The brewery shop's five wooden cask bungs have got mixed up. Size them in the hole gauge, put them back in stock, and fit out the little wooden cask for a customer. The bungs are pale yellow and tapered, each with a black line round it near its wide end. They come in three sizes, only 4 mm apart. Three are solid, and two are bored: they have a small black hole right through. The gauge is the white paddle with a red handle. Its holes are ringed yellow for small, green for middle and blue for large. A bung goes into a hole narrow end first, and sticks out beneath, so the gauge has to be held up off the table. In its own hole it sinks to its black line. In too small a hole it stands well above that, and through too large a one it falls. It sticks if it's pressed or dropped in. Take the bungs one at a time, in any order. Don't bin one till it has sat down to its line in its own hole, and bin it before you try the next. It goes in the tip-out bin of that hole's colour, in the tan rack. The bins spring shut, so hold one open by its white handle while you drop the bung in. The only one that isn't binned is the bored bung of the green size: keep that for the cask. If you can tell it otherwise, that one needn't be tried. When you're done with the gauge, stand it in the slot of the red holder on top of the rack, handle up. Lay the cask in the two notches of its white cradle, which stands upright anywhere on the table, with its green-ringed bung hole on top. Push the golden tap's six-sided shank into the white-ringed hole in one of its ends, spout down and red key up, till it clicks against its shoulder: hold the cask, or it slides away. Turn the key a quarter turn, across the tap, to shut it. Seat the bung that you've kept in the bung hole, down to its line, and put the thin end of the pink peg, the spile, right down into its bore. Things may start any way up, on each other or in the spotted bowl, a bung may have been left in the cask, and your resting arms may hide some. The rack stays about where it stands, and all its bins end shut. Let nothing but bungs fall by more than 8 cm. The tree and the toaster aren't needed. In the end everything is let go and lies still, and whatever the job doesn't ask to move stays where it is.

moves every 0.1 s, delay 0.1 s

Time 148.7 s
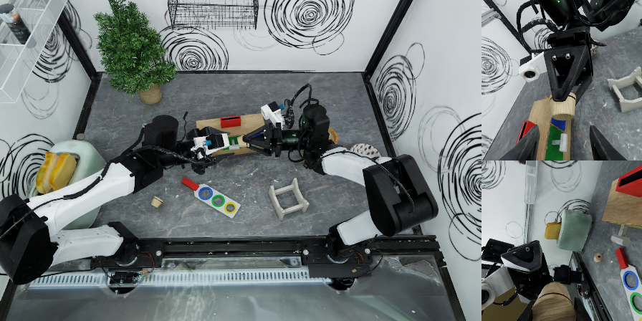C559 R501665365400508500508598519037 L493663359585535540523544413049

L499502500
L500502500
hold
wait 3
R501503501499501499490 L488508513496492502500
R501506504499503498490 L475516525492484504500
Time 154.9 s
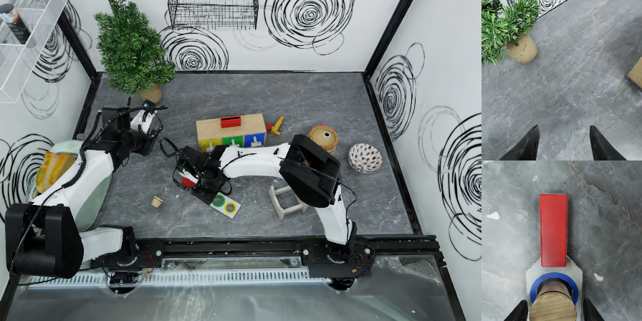C559 R472717349481597513553499585054 L428685387509570571590525464049

R505487498499500499500 L501501498500501501500
R508481496499500498500 L501503497499503502500
R516467497498501498500 L508513491493515509490
R522451499498502499500 L515524485487526516490
R536434504499505500500 L525536476481543521494
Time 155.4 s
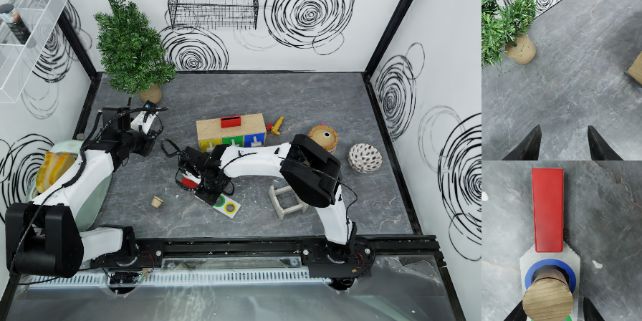C559 R479713348488599510555498584054 L429689386510576565582530451040

R549426507499508501500 L532542468477555524500
R562428503498509500500 L537542461475564521500
R571436497496510498500 L540540455475569518500
R575446489495510497500 L539535449476571511500
R575454483495510497500 L538531443476572506500
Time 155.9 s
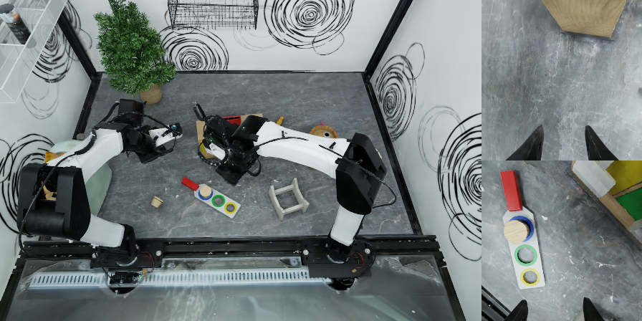C559 R499689352486598513566499575054 L439703378521593531527525407040

R563463482496508499500 L535526443476568500500
R550469483498506500500 L533521444477564496500
R529482486498503500500 L527514452480551493500
R515492489 L522509458482540492500
R507498491 L515503466486525493500
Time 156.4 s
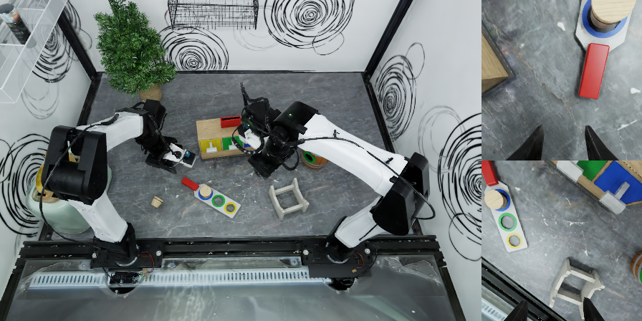C559 R516678350488598513573500568054 L449713367527596491456505410040

R504498493 L511499472489515495500
R503497494 L508497475490508496500
R503496495 L507496478491505497500
R502497495 L507496480491503497500
R502496497 L506497480491503497500
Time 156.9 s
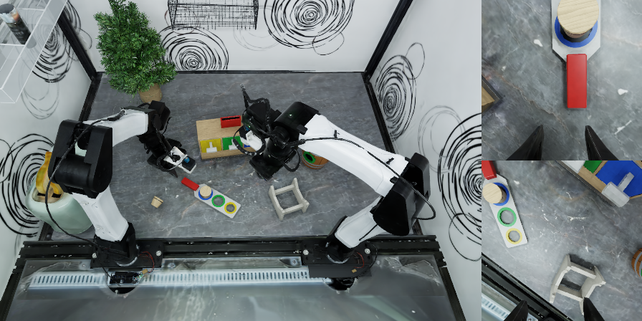C559 R517678348489599511573501568054 L450712365529595486449503414040

R501497498 L505498482492502498500
R500498499 L503499486494501499500
L501499491496500499500
L500500495
L499501498
